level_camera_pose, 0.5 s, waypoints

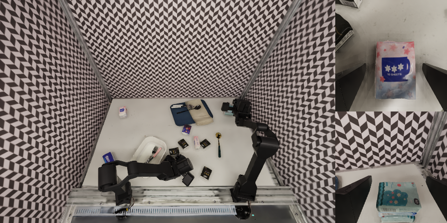R 474 754 675, 17 35 92, 98 1 -18, 79. L 70 856 252, 33 87 37, 74 1 -67, 80. Camera 878, -1 78 63, 100 1 0
R619689419517535592598501482079 L517714313533587537574501433080

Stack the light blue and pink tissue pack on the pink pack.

R619688419517535592598501482080 L518715313533587537574501433040
